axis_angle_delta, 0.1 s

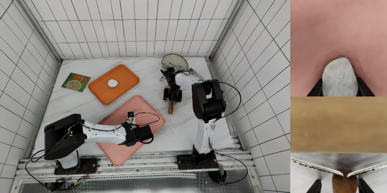R 357 -214 19, -1 -1 -100, -18 -98 1, 56. L 168 27 16, 47 1 -88, 2 -100 0, 47. Camera -103 -25 847, 52 -3 -86, -4 -100 1

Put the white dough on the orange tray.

right gripper: 1.6
left position: 0.0 0.0 1.3; rotation: -0.22 0.97 -0.09 0.9; gripper: 3.7
